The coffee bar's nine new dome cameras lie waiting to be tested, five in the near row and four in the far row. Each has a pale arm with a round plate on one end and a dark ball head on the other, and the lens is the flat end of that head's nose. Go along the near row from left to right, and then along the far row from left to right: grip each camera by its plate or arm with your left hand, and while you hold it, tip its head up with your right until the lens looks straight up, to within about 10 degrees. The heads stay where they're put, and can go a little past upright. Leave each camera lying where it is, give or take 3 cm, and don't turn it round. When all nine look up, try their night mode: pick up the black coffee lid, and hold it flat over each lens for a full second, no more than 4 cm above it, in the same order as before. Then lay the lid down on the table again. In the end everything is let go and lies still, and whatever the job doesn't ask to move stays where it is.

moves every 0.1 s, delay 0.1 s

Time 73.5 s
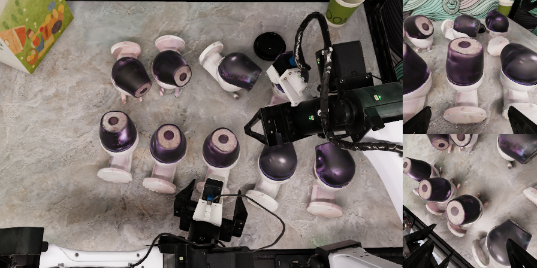C568 R537658321451586517586544527088 L517674292527541587596498472093

R557566497452528471500 L578518477508518525500
R542561490462517476500 L557523485507514521500
R532553486471508479500 L539516491505510514500
R526540482481500482500 L521503493503507507500
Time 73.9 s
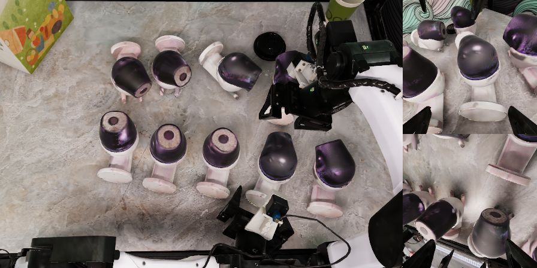C568 R544670327461592498592539489087 L535684289527542587589523461093

R525531482486496483500 L517494493502505501500
R525529482488494483500 L514492492501505499500
R525529482488493483500 L513493492500504498500
R525528482488493484500 L513494491499504497500
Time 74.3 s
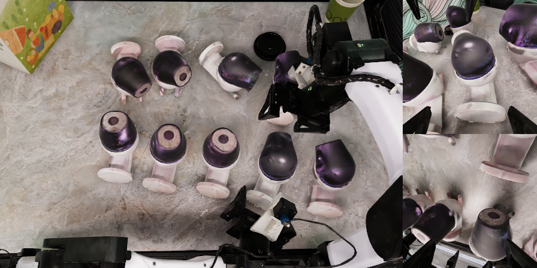C568 R544671327461592497591538485087 L536684289527541587588527460093

R525528483488493484500 L513494491499504497500
R523526484490493485500 L512495493499504497500
R521520487493493486500 L509497493499503498500
R518513490497494489500 L506500494499503499500
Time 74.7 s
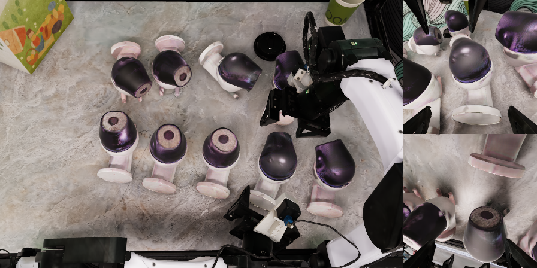C568 R546676324466593489593532484087 L538682289529540587588525459093

R514508495499496491500 L504501496
R511506498500498493500 L502503498
R507503500500499495500 L500503499
R504502500 L499503500
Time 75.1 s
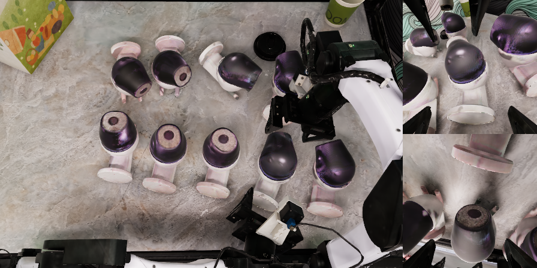C568 R549678322474595486596525488087 L540682287531540586587524457093

L499502500
L498502501
L498502501
L498502501
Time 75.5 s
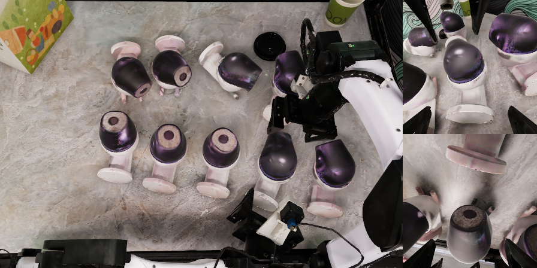C568 R551678322476596486597523488087 L540682287532540586587524457093

L498502501
L498502501
L498502501
R495510503500502502500 L500512505499500499500
R491520505500502503500 L503522509499502497500
R490526504501502502500 L502529511
R490525504 L500530513500501499500
R491517502502500501500 L500521511500500499500
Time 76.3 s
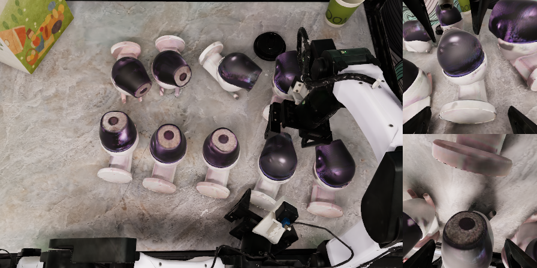C568 R550686320476595482597522487087 L539691289533541585586525455093

R493512501501500501500 L500514508500499499500
R494506502 L501506505
R495503502 L501503504
R496500503 L500501503
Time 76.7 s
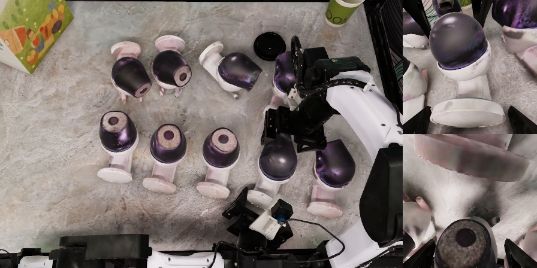C568 R549689320476595482597522487087 L539695291532541585586525455093

R496499503 L500500503
R496499503 L500500503
R496499503 L499500503
R496499502 L499500503
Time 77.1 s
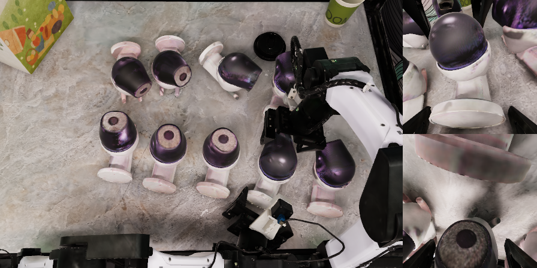C568 R549689320476595482597522487087 L539695291533541585586524456093

R497499502
R498499502
R500499501
hold
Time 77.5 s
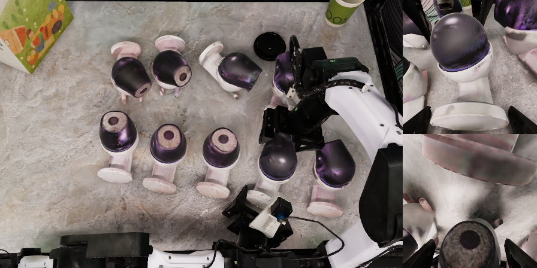C568 R548689320475595483596523487087 L539695291532541586587524456093

hold
R501499504502500499462 L500501500500500500467
R501499507503499498462 L500501500500500500467
R499493515516493498481 L500501500500501500483
R497487522529486497484 L500501500500500500483
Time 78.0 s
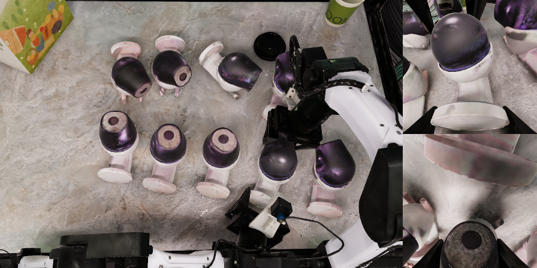C568 R547689320475595483596523487066 L539695292532540586587524456078

R493480519543479498484 L501501500500500500483
R490474518553474500484
R492479509546478501490
R493485502534482503490
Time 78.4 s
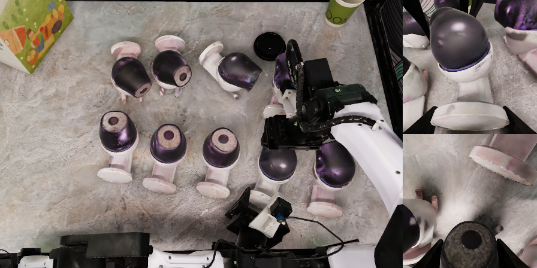C568 R546685320475596513597523512066 L539695292532540586587524456078

R496492500518489502490
R498497497508494500490
R499501492500495500490
R499503486496495500490
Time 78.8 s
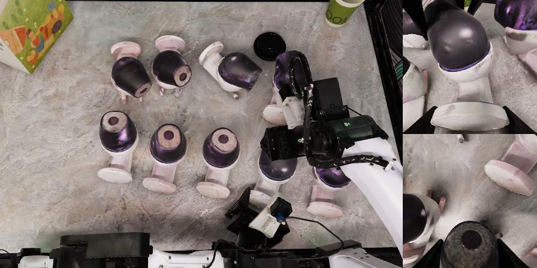C568 R545683320472592527595522524066 L539695292532540586587524456078

R500503480481492501518
R501503473466490503518
R500499477458483507514
R501492485461478511500
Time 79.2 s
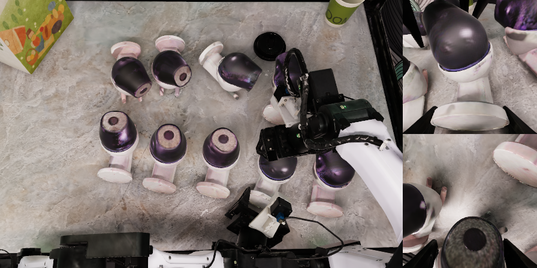C568 R544685317470595507593528525082 L539695292532540586587524456078

R500489493471479511500
R498490496480482509500
R499492495490489506500
R500493497496495503500
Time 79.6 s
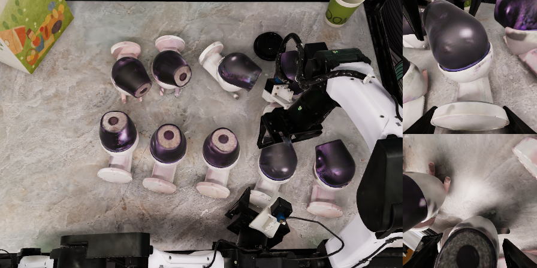C568 R544685320465590475586542530083 L539695292532540586587524456078

R501493497499498502500
R501494499
R501494502502498502466 L500500499
R501494505503498502466 L499501500
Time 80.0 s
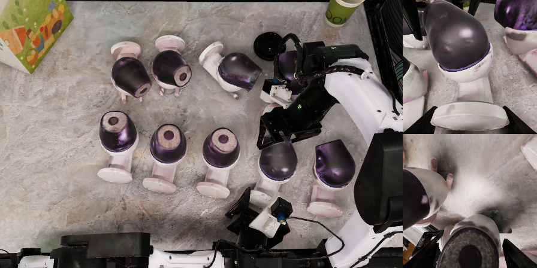C568 R544685319464589473585543531075 L539695292532540586587524456078

R498489510516491504482 L499500500
R495483515529485506484 L498499501500499500490
R491475514546476511484 L498499502500497500490
R489469513558470515484 L497499503500496499490
